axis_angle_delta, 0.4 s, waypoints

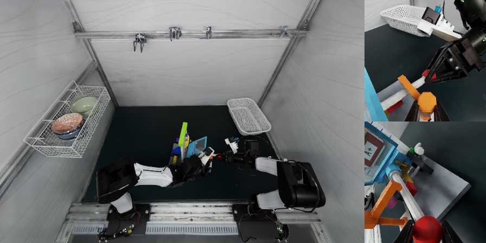R 265 -166 80, 33 85 -42, 52 -53 -67, 31. L 218 -97 139, 59 -71 -38, -77 -64 0, 19. Camera -134 37 862, 65 1 -76, 0 -100 -1

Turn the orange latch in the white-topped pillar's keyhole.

right gripper: 2.5
left position: 0.0 0.1 0.0; rotation: -0.01 0.00 1.00 11.3; gripper: 1.4
